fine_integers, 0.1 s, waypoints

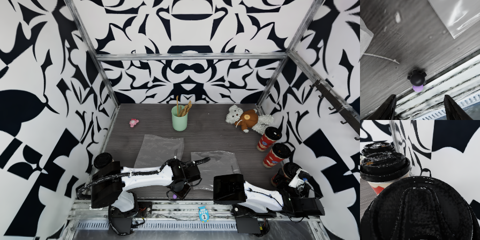R 134 -481 138, 87 -45 -22, -46 -89 1, 80. L 77 73 66, 0 -1 -100, -62 -78 1, 61. Camera -127 59 895, 62 0 -78, 0 -100 0
13407,-48129,13786,21826,-5172,17413,8035,7726,7252,6583,29577,-10330,21,6075

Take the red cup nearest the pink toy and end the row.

13413,-48082,13780,21909,-5125,17409,8860,7721,7251,6583,29506,-10332,74,6004
